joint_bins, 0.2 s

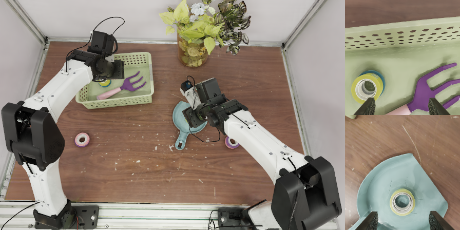R joints 25 98 66 -31 -5 -9, 366 -118 83, 38 27 -88, 57 -82 0, 55. L joints -15 127 108 -44 -8 -16, 532 197 88, 48 3 -88, 6 -100 0, 60. Camera 67 -39 777, 38 0 -93, 2 -100 1

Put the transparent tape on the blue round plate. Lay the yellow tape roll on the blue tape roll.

128 128 129 127 128 128 145 128 128 128 128 128 128 161
